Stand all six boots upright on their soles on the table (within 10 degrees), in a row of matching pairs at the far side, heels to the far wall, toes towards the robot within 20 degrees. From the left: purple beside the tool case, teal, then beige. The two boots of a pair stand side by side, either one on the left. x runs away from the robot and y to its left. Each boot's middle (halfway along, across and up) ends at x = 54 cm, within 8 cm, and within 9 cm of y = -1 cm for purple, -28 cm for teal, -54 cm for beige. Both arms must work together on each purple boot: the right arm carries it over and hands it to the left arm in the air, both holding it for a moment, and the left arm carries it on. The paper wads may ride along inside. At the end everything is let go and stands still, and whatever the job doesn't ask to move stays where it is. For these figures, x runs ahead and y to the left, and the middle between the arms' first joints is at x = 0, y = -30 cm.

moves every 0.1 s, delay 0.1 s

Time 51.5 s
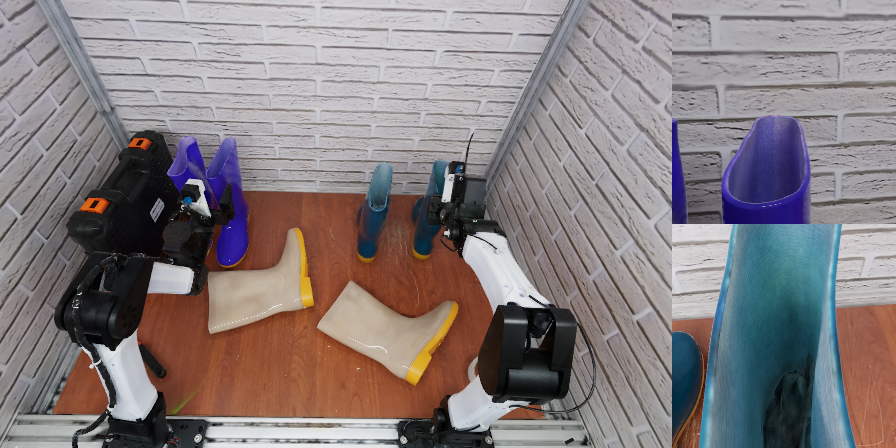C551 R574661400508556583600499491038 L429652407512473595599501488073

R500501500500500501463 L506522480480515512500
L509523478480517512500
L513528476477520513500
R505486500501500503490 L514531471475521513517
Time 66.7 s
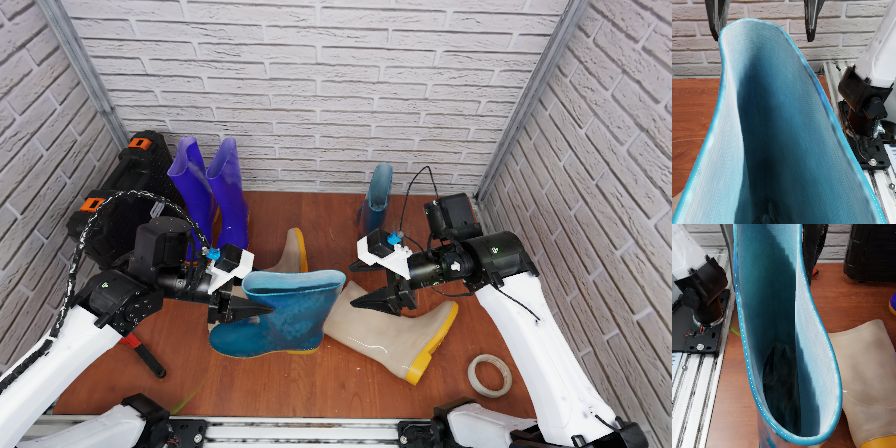C551 R512630323411545501501498600065 L478635321596528501500502400047

R515473510497515505500 L504479542498476505490
R513474522497518505525 L506479550498473504490
R512474533498520506525 L505479555499472503490
R509479534499517504513 L502484549500475502490
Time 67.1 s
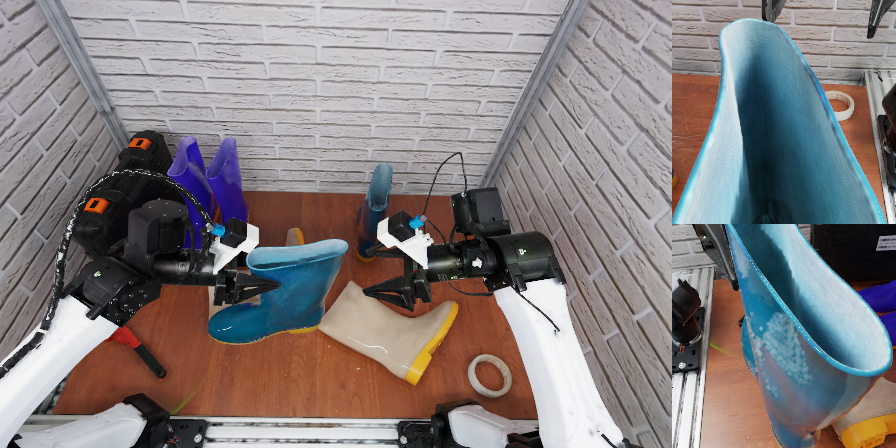C551 R517624327410542514516502599083 L480628329594531516516501401047

R508484540499517504500 L500485548501475502490
R508486545499517503500 L499484548502476501490
R510488553499518503500 L499481550503475500490
R508490541501514502500 L498484540504480500490
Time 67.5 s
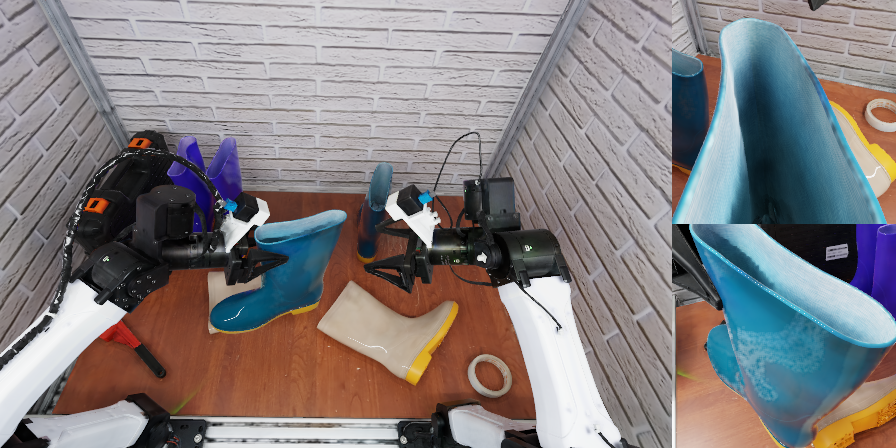C551 R519620337412539527532506595089 L481625340588534532534500406047

R508489541502514503500 L498484543505479500490
R509487543502516503500 L498483546505478500490
R510487547502517504500 L499481549505477499490
R511488551501518504500 L498480555506474499490
